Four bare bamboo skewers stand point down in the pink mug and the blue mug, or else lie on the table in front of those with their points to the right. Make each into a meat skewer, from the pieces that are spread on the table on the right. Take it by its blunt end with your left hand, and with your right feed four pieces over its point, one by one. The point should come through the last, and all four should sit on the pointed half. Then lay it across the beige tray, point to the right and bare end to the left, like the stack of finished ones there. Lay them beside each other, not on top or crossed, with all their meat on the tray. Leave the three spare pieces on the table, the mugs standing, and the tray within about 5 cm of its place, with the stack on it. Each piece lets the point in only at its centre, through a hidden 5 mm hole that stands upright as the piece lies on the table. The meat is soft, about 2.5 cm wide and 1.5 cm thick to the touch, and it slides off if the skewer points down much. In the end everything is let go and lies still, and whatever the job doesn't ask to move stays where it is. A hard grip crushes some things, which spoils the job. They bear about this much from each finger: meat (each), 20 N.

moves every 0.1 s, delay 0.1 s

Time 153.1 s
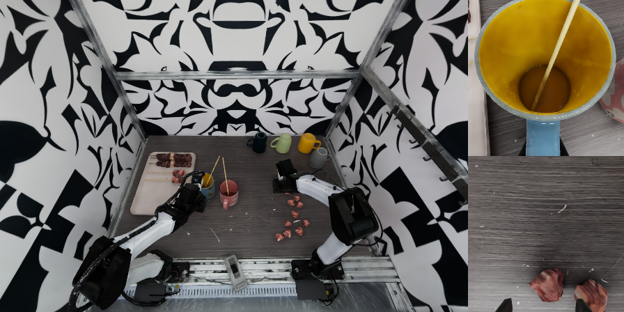C551 R562716375497592540600499508052 L466707357516572568597499477017

L491496500500482501490
L490497501500482502490
L489498502500482502490
L489499503500484502490
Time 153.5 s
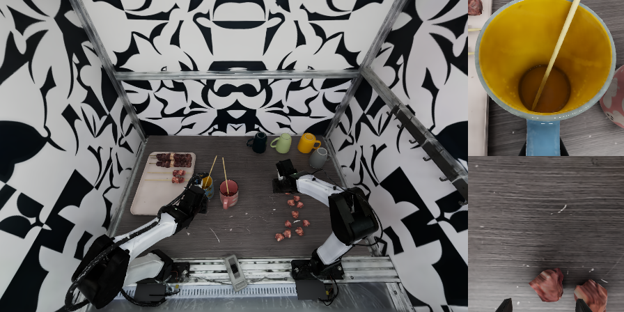C551 R562716375497592540600499508052 L466707356510572569599499487017

L489500503500486502490
L489500503500489502490
L490500503500491503490
L492500503500493503490
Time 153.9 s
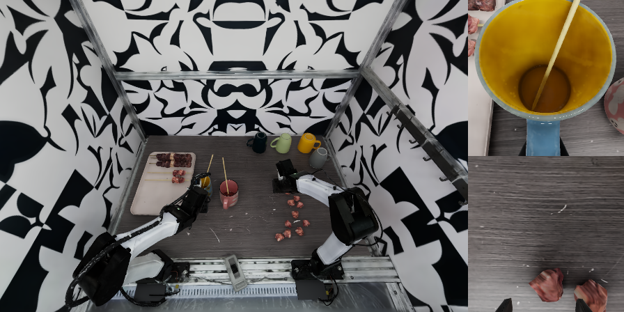C551 R562716375497592540600499508052 L465707356505572570600498495017

L493500503500494503490
L493500503500495503490
L494500502500496502490
L496500501500498502490
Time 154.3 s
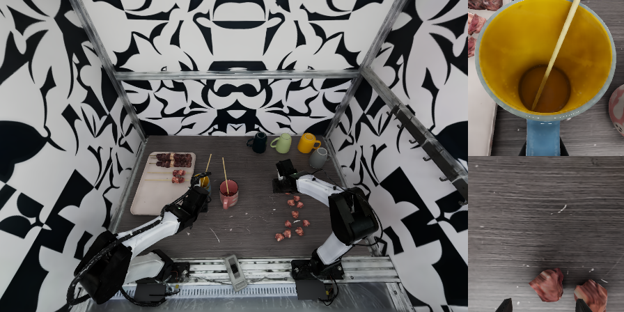C551 R562716375497592540600499508052 L465707356502572570600499499017

L497500500
L498500500
hold
hold
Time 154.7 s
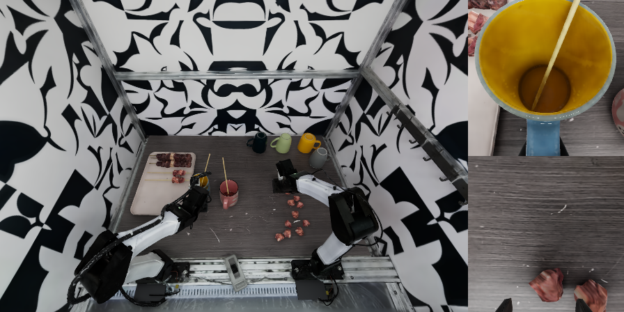C551 R562716375497592540600499508052 L464707356500572570600499501017

hold
hold
L500500500500501501520
L500500500500501501520
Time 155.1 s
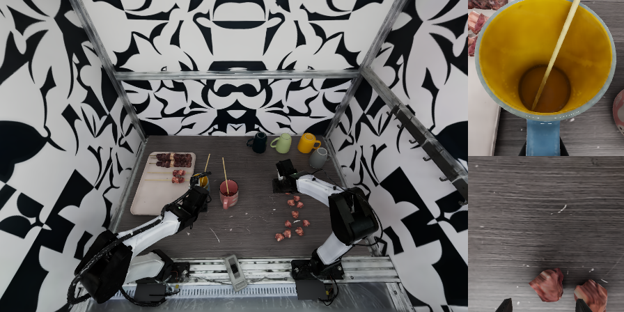C551 R562716375497592540600499508052 L463707356499572570600500501021

L501500500500501500515
L503500500
L504500500
L504500500
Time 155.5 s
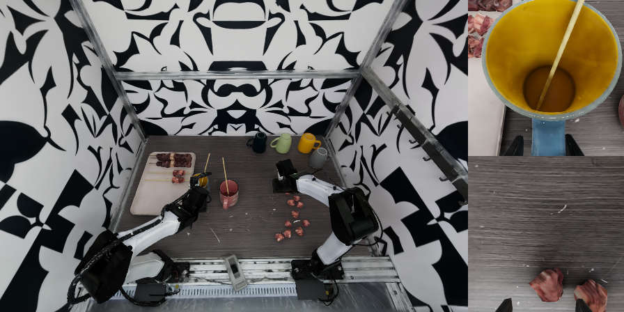C551 R562716375497592540600499508052 L463707356497571570600503501036

L504499499
L504498499
L504492495
L503486491
L503469482
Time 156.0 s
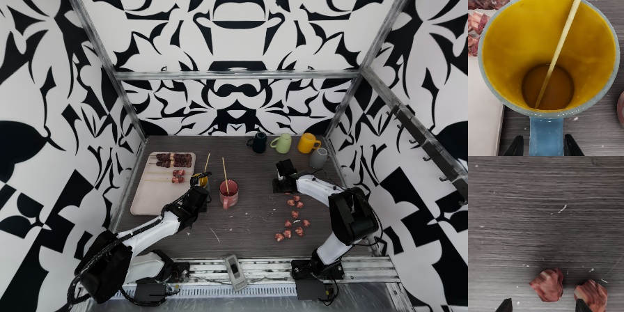C551 R562716375497592540600499508052 L463707356498572569600502500036

L503455475501500498500
L504446474504500496500
L502447474505499495500
L506463490507500493500
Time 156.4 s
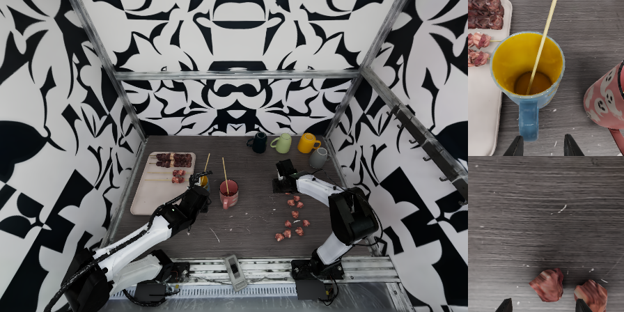C551 R562716375497592540600499508052 L468691350507568573600496495036

L512474506509502491500
L510487512507501493500
L518489522511503489500
L525492529515506486500
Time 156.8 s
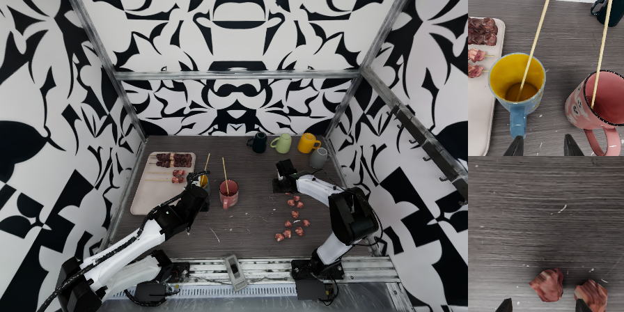C551 R562716375497592540600499508052 L471682350513561578599489492036

L528495533518508483500
L529494532520510482500
L529487530522511480500
L529480529524512478500
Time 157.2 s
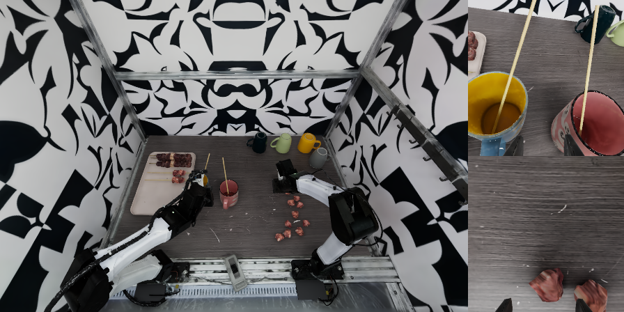C551 R562716375497592540600499508052 L477686358523550583597479485036

L527477525526512477500
L524475522526512477500
L519473513522510482500
L516468511522510482500
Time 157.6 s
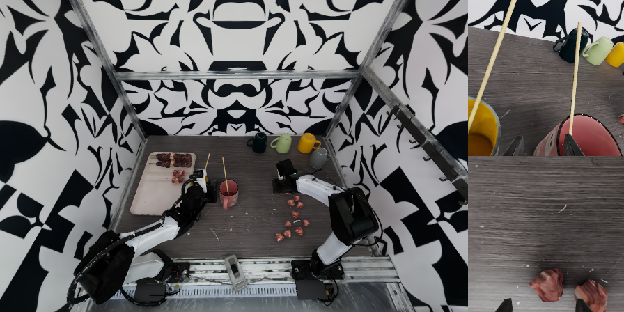C551 R562716375497592540600499508052 L482688366537533587591467474036

L514467509522509482500
L511476507518508485500
L509480504515507488500
L509476503514506488500
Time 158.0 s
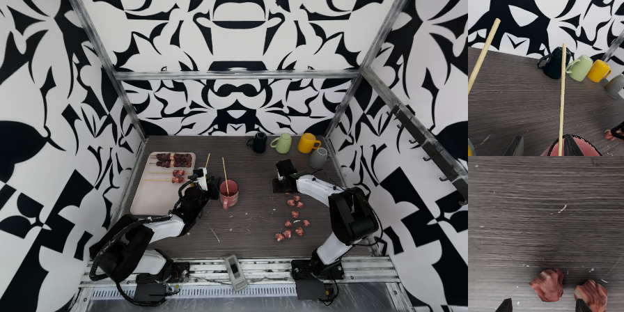C551 R562716375497592540600499508052 L486686370545516588585461464036

L507478502513505490500
L506482502509504492500
L505483503507503493500
L504484502506502494500
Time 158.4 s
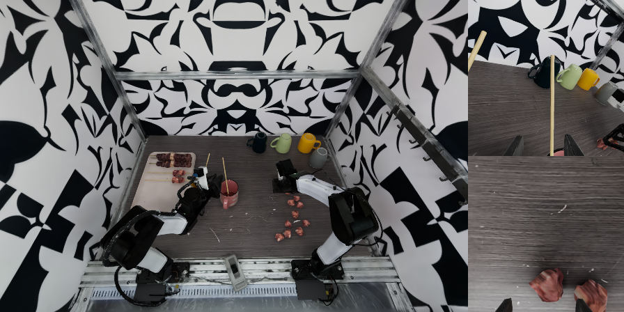C551 R562716375497592540600499508052 L488684372548508587581460458036

L503486502505502495500
L502486501505501495500
L502486500505501495500
L502486500505501495500
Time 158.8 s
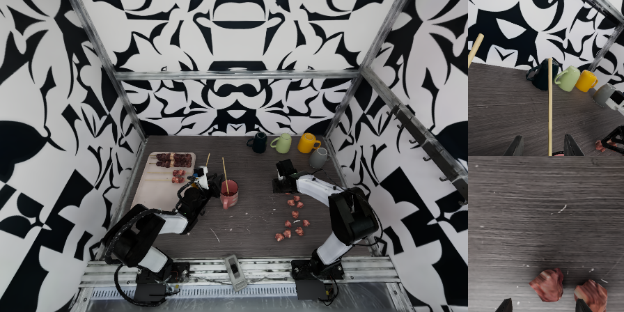C551 R562716375497592540600499508052 L488683372549506587581459457036

L502487500504501496500
L501489500503501497500
L501492500502501498500
L501495500
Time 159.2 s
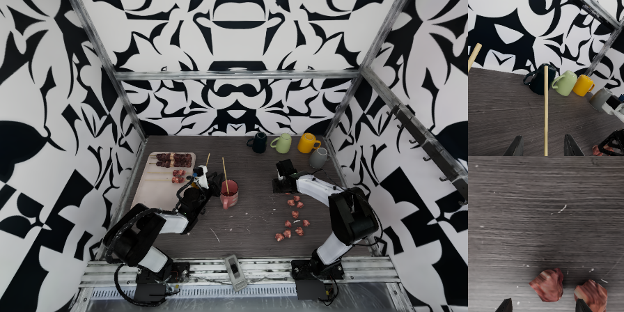C551 R562716375497592540600499508052 L488681372549503587580458456036

L500497500
L500498500
hold
hold
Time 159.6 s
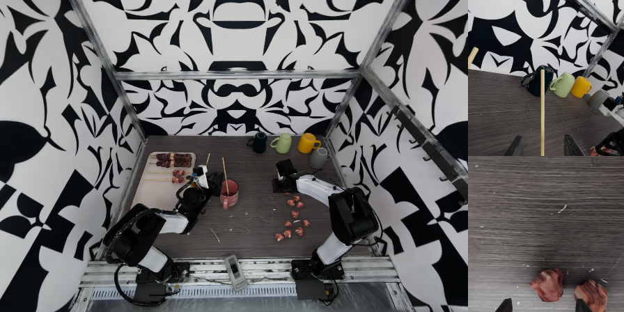C551 R562716375497592540600499508052 L489680372550501587579458455036

R501505500500500500495 L502499505500500500494
R502509501500500500495 L504499511500500500494
R503513502500500500495 L507500516
R504518501500500500495 L508506517
R505516499499500499495 L506509511
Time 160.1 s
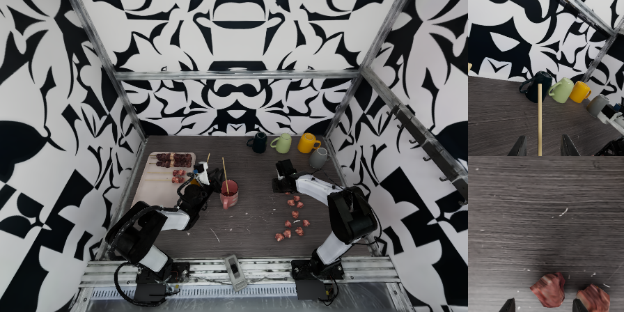C551 R561717376497591541600500508046 L490678376550499587578458455031

R505516497499499499495 L506508509
R505515497499499499495 L506508509
R506514497499500499495 L505508509
R506514496 L505509508
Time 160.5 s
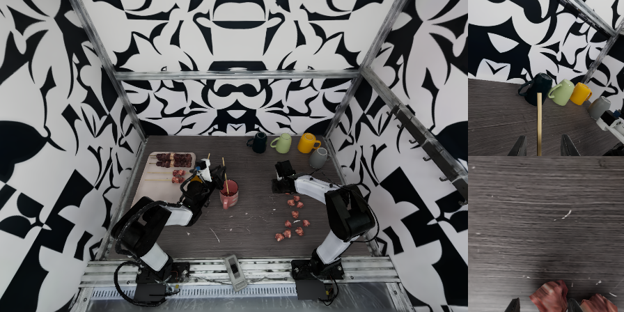C551 R561720377497591541600499508039 L492677379550498587578458454031

R506513495 L504509507
R506513495 L504509507
R506512494 L504511507497500502500
R506511495 L504512508497500502500
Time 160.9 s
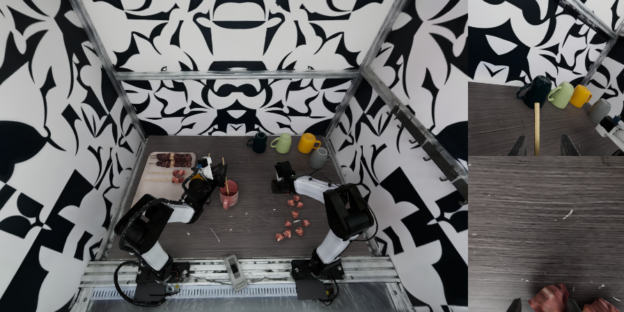C551 R561721377497591542600500508038 L493677382550497587578458454031

R506509494 L503513506497500502500
R506509494 L502512503497500502500
R506509494 L501511501497500502500
R506509494 L501510500497500502500
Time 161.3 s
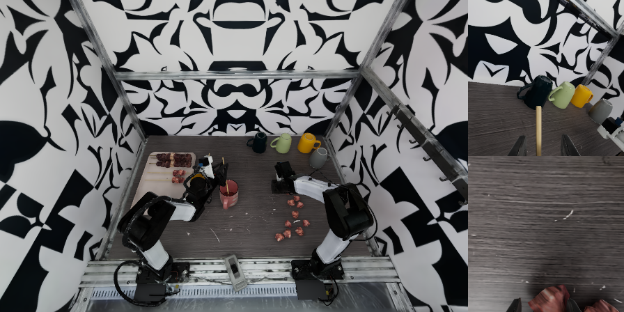C551 R561721377497591542600500508038 L494677383550498587578458454031

R505508495 L501510501497500502500
R503505497 L501510501497500502500
R501502499 L501510500497500502500
L501508500
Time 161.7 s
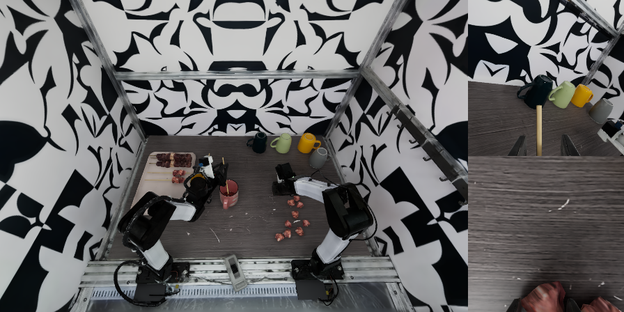C551 R562724375498592540600499508038 L494678383550499587578458454031

L500505500
L500503500
hold
hold
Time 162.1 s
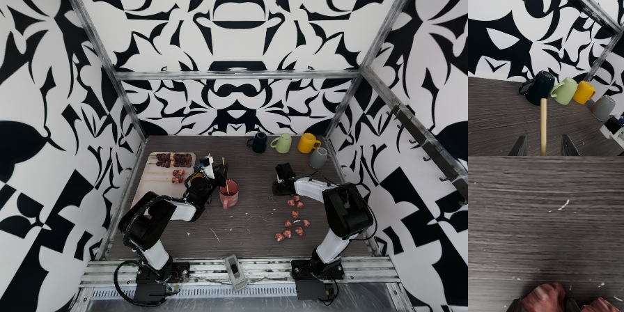C551 R562724375498591540600499508038 L494680383550501587579458455031

hold
hold
R500500500500500500495 L500500500501500500470
R500500500500500500495 L500500500501500500469
R500500500500500500495 L500499500501500500489
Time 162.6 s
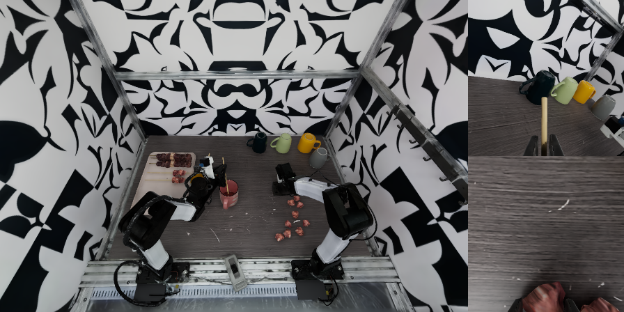C551 R562724375498591540600499508033 L494680383550501587579458455003

R500500500500500500495
R500500500500500500495
R500500500500500500495
R500500500500500500495
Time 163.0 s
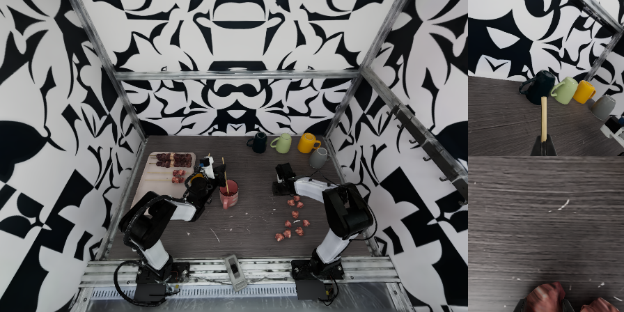C551 R562724375498591540600499508027 L494680383550501587579458455003

R500500500500500500495
R500500500500500500495
R500500500500500500495
R500500500500500500495
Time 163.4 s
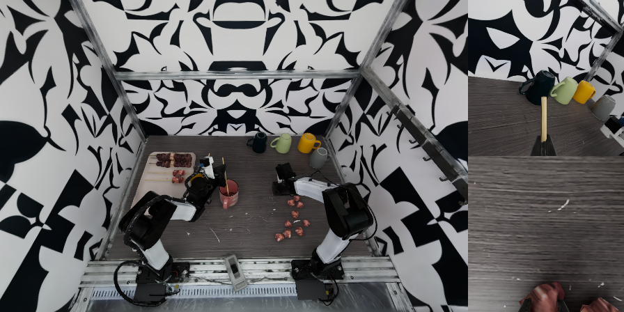C551 R562724375498591540600499508021 L494680383550501587579458455003

R500500500500500500495
R500500500500500500495
R500500500500500500495
R500500500500500500495
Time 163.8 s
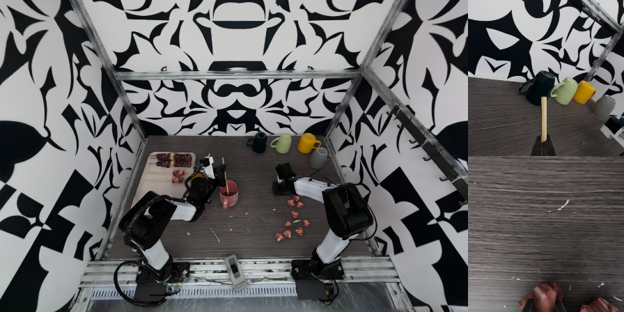C551 R562724375498591540600499508017 L494680383550501587579458455003

R500500500500500500495
R500500500500500500508 L499492503
L498484507
L497472512
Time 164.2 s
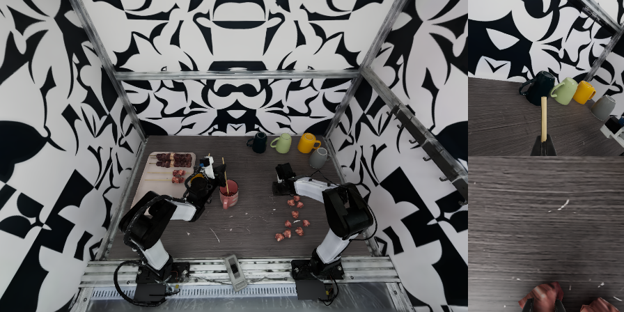C551 R562724375498591540600499508017 L494680384550501587579458455003

L495461516
R499492499 L494455517
R499484499501500501500 L495458516
R495468495504501506500 L496466514496501501498
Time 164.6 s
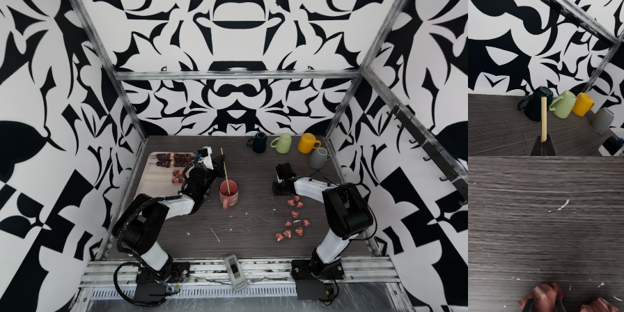C551 R562724375498592540600499508017 L493666390549497587579458454003

R491452493507502510500 L497471513496501502498
R486442491512504516500 L497475510496501501498
R484443488513505519500 L497478507496502501498
R487462487509505516500 L497483503497502501498
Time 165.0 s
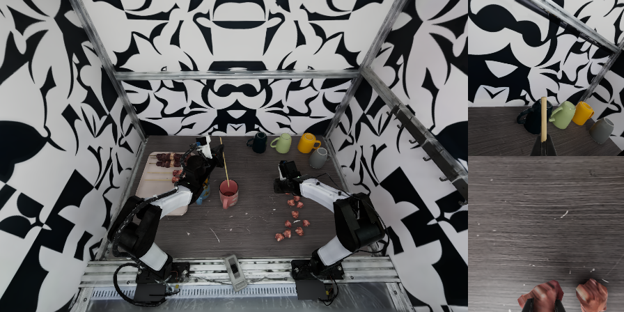C551 R561712374491587548600507507017 L492659395549499587579458455003

R484464488509505516500 L497483501497501500498
R481461488510504518500 L498482500
R482463491510503516500 L498482500498501498498
R481456492513504518500 L497479500497499494498
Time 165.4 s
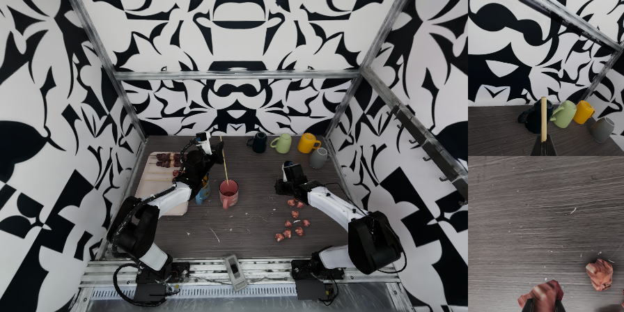C551 R558703369481582555598520504017 L492657397549502587579458456003

R478454492515505520500 L496479500494498490498
R481461492512504517500 L496480500494497490498
R480456492514505519500 L495478500492496486498
R479452493515505520500 L495478500489494483498
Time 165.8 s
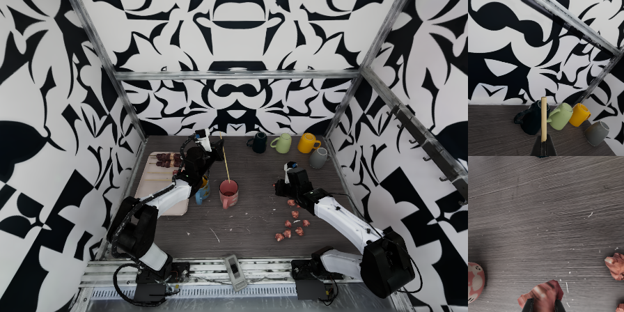C551 R553692365472571565594535503017 L492654398548503587577450459003

R482459493513505518500 L494480500490494485498
R482454493514506519500 L494479500489494483498
R483451493515507520500 L494480500487493481498
R485457494514506517500 L495482499489494483498
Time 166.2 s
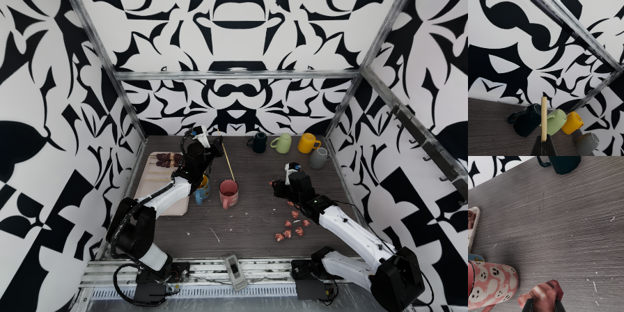C551 R547684361464561571588547505017 L491652400544506589572438468003

R485452494515507520500 L492484498488494482498
R484450494517508522500 L490487498486493480498
R487458496514507518500 L491487497489494484498
R488456497515508520500 L490489496488493482498
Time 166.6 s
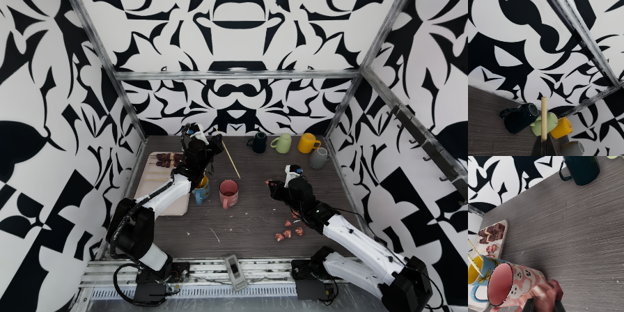C551 R541676357458548577581558508017 L490651402541510591563425480003

R489454498517509523500 L488494494487493480498
R486453495519509526500 L488497492485492477498
R487450496521509528500 L488498492484491476498
R490448499522511530500 L489499491483490475498
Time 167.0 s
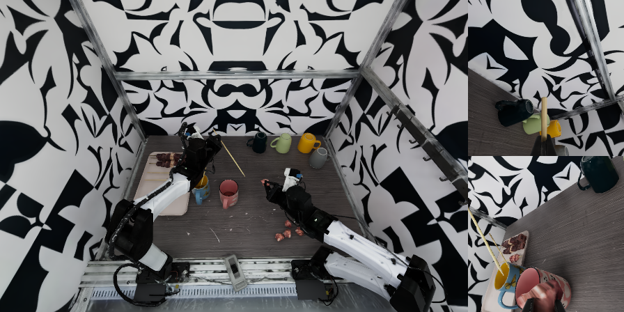C551 R536671355455533583572569512017 L488652401537516592550413495003

R492449500522511531500 L489500491483490476498
R496456502517509526500 L491496492488492481498
R498459502517508526500 L493495492490493483498
R499460501517508526500 L493494491492494485498
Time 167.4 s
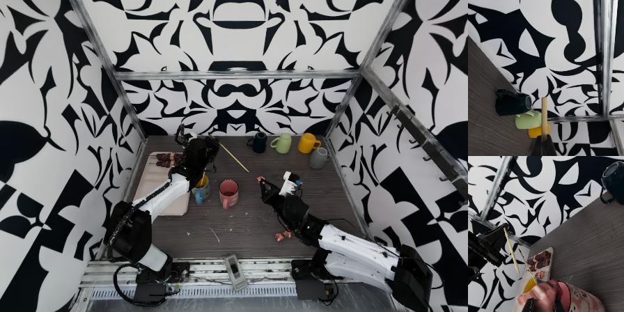C551 R532664354456511589559578519017 L486656400533523591532406512003

R498466499515506523500 L494493491493495487498
R498467498513505521500 L494493491495496490498
R499464498513505521500 L494495491497497493498
R499468497512504519500 L494496492498497495498
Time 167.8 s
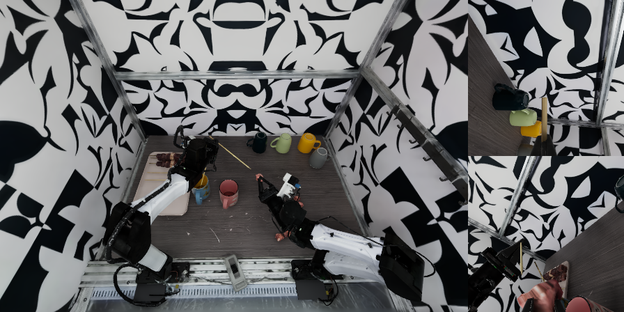C551 R529660355461494592548584525017 L485657400533525591521404519003

R498474498509503514500 L494497492498498497498
R498476498507502511500 L494498493498498498498
R499477497506502509500 L494498493499498498498
R500479497505501507500 L495498492
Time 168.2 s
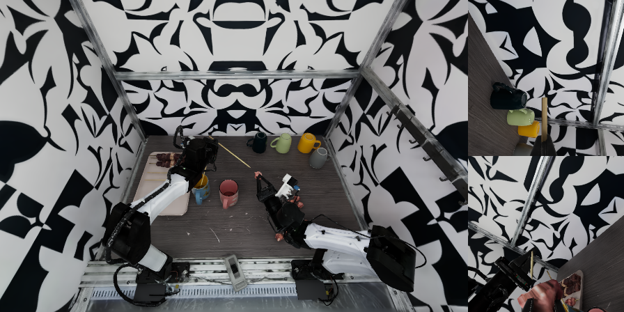C551 R528659355463488592542586528017 L485657399532525591520404519003

R501480497504501506500 L495497492
R501481498504501506500 L495495493
R501482498504500505500 L496495495
R500482498504500505500 L497499497
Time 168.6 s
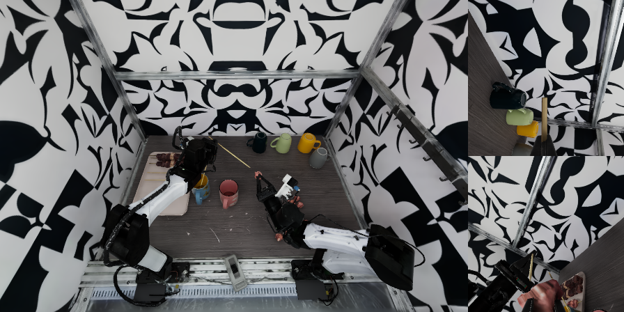C551 R528658355464487593541587528017 L484655398532524592518403519003

R500483498503500505500 L499505498
R499486498503500504500 L500507499
R500489499502500503500 L500504499
R501493500
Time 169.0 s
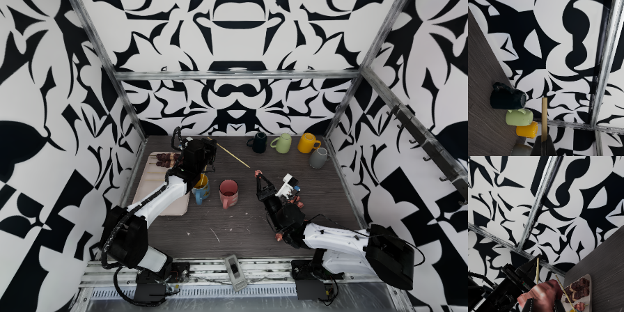C551 R528655355465484592538587530017 L484656398531525592518404520003

R501497500
R501498500
hold
hold
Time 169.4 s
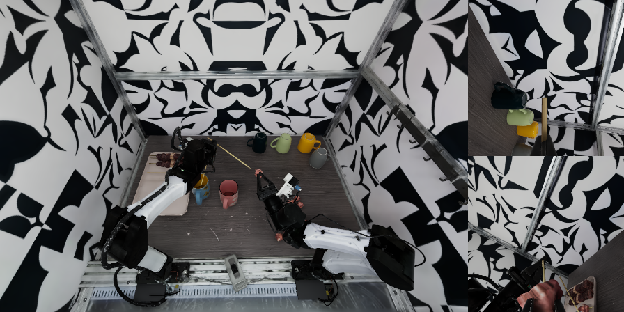C551 R528654355465482592537587531017 L483656398531526592518404521003

hold
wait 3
R500502500
R499502500
hold
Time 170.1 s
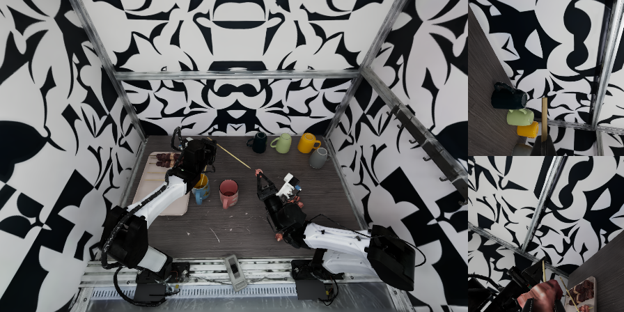C551 R528653355465482592537587531017 L483656398531526592518404521003

R498502504
R496503507
R495504506
R492506506500500499500
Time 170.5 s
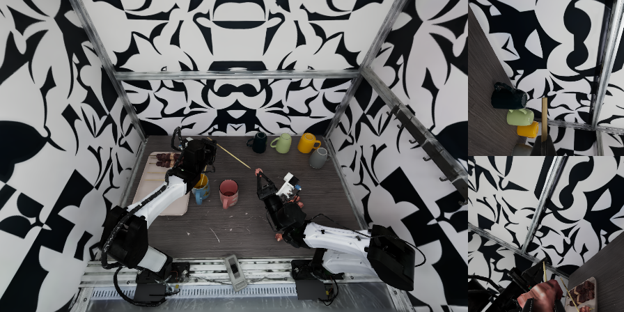C551 R528653356466482592538587531017 L484656398531526592518404521003

R491505505
R491502505502500500500
R492500504
R491498503
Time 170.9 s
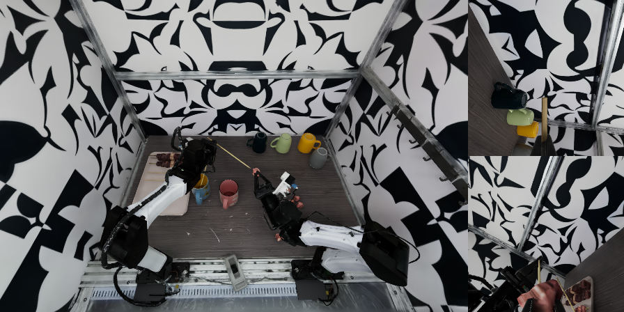C551 R526655357465484592539587530017 L484656398531526592518404521003

R494498502
R497498502
hold
hold
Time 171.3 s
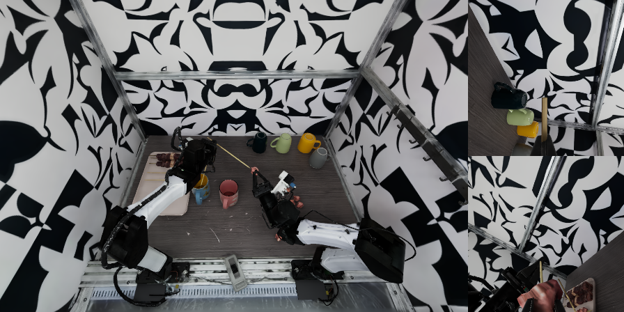C551 R524655358466482592539587531017 L484656398531526592518404521003

R498501500
R498501500
R499501500
R499501500
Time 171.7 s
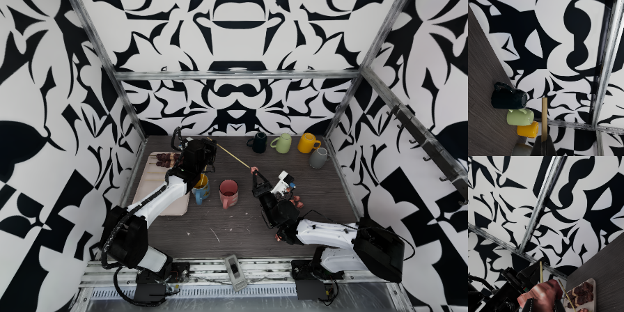C551 R524655358466482592539587531017 L484656398531526592518404521003

hold
hold
hold
hold
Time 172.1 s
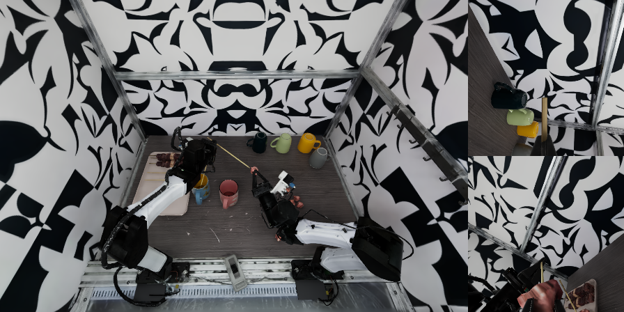C551 R524654358466481592538587532017 L484656398531526592518404521003

hold
L504499499500501500498
L508499497500502500498
L511499495500503500498
L513499495500503500498
L515499493500504500498
